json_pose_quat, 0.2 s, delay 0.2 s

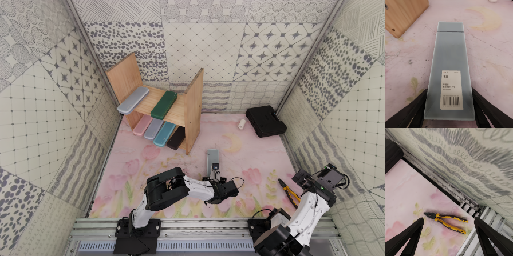R 152 -485 152, 41 -50 -76, -77 -64 0, 92. L 231 -58 23, 74 -5 -67, -6 -100 1, 72. Camera -122 63 898, 63 -1 -78, 0 -100 1
{"right": {"position": [0.152, -0.485, 0.152], "rotation": [0.148, 0.850, -0.397, 0.312], "gripper": 0.092}, "left": {"position": [0.231, -0.058, 0.023], "rotation": [0.017, 0.913, -0.027, 0.407], "gripper": 0.072}}

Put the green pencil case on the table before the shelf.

{"right": {"position": [0.152, -0.485, 0.151], "rotation": [0.147, 0.850, -0.397, 0.312]}, "left": {"position": [0.231, -0.058, 0.024], "rotation": [0.021, 0.911, -0.025, 0.411], "gripper": 0.087}}
